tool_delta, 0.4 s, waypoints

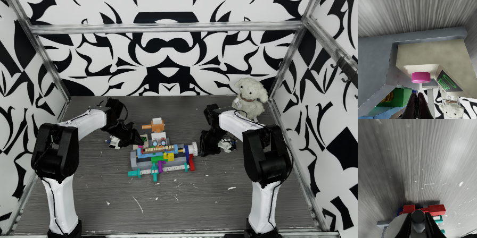R 105 803 479, -28 96 -5, 6 -4 -100, 16. L -169 788 521, 63 78 0, 0 -1 100, 0. Camera 861, 0 77 64, 100 0 0

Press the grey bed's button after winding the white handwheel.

R497498493503499502495 L500500500500500500500
